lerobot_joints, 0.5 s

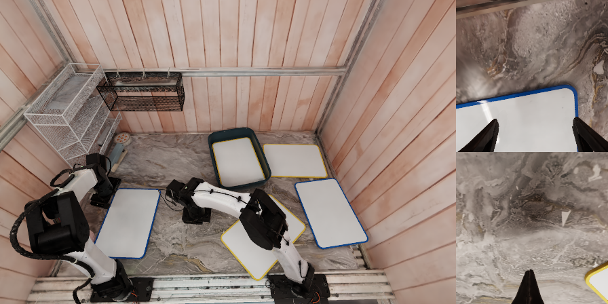R joints 59 124 100 -66 1 62, 220 52 49, 1 2 -100, -6 -100 -2, 0. L joints 17 99 67 -45 -8 -62, 329 434 57, 15 20 -97, 98 -18 11, 80. Camera -114 -60 881, 64 -1 -77, -2 -100 0
{"right_j1.pos": 58.8, "right_j2.pos": 123.8, "right_j3.pos": 100.2, "right_j4.pos": -65.6, "right_j5.pos": 0.6, "right_j6.pos": 61.9, "right_grip.pos": 0, "left_j1.pos": 17.3, "left_j2.pos": 99.1, "left_j3.pos": 66.7, "left_j4.pos": -45.0, "left_j5.pos": -8.0, "left_j6.pos": -61.8, "left_grip.pos": 85}

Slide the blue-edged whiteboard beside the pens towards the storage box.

{"right_j1.pos": 59.3, "right_j2.pos": 124.5, "right_j3.pos": 101.7, "right_j4.pos": -67.9, "right_j5.pos": 0.4, "right_j6.pos": 61.8, "right_grip.pos": 0, "left_j1.pos": 23.3, "left_j2.pos": 103.9, "left_j3.pos": 64.7, "left_j4.pos": -43.7, "left_j5.pos": -12.3, "left_j6.pos": -62.5, "left_grip.pos": 85}
